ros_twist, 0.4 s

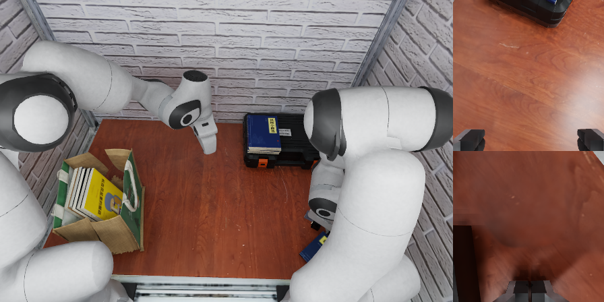R 232 -433 13, 0 1 -100, -61 -79 -1, 2. L 503 41 185, 0 0 -100, -90 -43 0, 76. Camera -115 -40 891, 63 -1 -78, 1 -100 3

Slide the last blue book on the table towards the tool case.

right_twist: {linear: {x: -0.012, y: 0.021, z: 0.002}, angular: {x: -0.02, y: 0.01, z: 0.04}}
right_gripper: {position: 0.004}
left_twist: {linear: {x: 0.000, y: 0.000, z: 0.000}, angular: {x: 0.00, y: 0.00, z: 0.00}}
left_gripper: {position: 0.078}
